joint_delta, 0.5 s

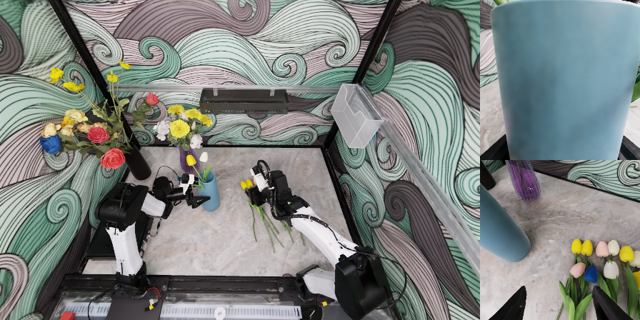R joints 25 73 47 -11 -9 0, 332 -116 180, 66 48 -58, 54 -84 -8, 64. L joints -9 116 40 73 68 2, 357 88 127, 22 -98 -2, -98 -22 2, 86. Camera -128 -65 886, 66 1 -75, 1 -100 0

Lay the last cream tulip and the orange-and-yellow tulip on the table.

R638421412722593536504 L500500500500500500484
